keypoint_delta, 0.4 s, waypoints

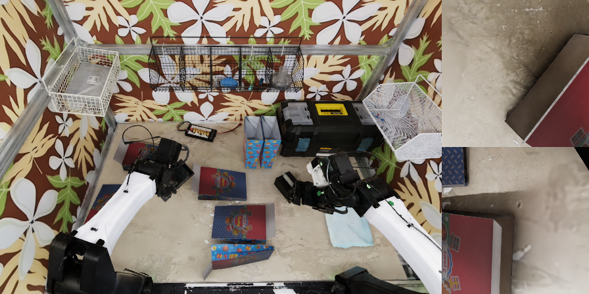R 243 687 344, -36 87 34, 92 40 -6, 81. L -140 724 426, 11 90 42, 70 -37 61, 81. Camera 878, 0 78 62, 100 0 0

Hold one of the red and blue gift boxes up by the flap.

R493488496499506479489505471 L502491505503509484518503479
